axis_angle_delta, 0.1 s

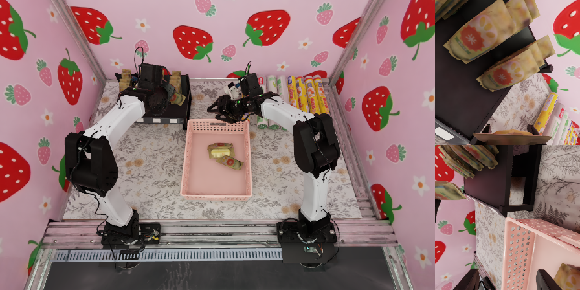R 421 13 152, 19 82 -54, 4 -56 -83, 54. L 480 193 200, 72 -11 -68, 52 -56 64, 32. Camera -167 -3 889, 51 1 -86, -1 -100 -1

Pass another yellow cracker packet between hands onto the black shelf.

right position: -1.3 -1.1 -0.5; rotation: -0.23 -0.51 0.83 15.8; gripper: 5.3
left position: -0.4 0.7 -0.9; rotation: 0.63 0.33 -0.70 12.0; gripper: 3.0
